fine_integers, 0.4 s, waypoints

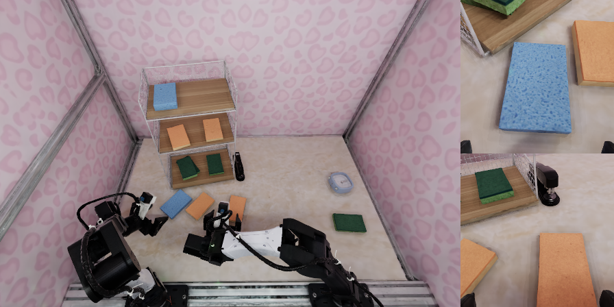R 254 80 93, 90 -14 -40, -17 -98 -3, 87. L 279 348 64, 63 -52 -57, -60 -80 5, 92. Camera -113 57 894, 64 0 -77, -1 -100 -1
25418,7973,9329,25613,-2453,16797,8743,27920,34786,6397,24035,-7682,12210,9172

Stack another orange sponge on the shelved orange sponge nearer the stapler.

24414,5434,5689,25038,-3139,16349,8754,28343,34553,5682,22109,-7874,14415,9272
